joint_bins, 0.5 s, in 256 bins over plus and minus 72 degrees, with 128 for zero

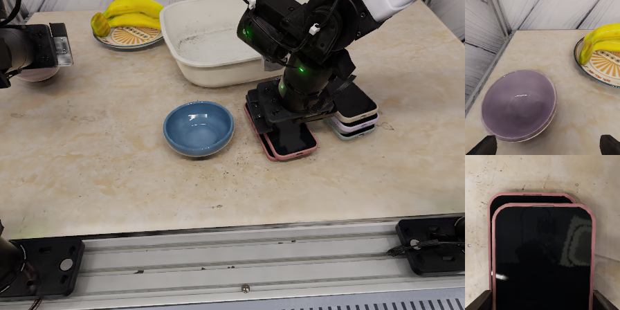R joints 50 95 47 -26 13 34, 238 -86 30, 36 7 -93, 23 -97 2, 76. L joints 3 85 25 33 -9 0, 383 352 110, 88 20 -44, 18 -98 -8, 87. Camera -155 14 410, 65 -2 -76, -5 -100 -2

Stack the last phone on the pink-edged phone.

128 128 128 128 128 128 179 128 128 128 128 128 128 255
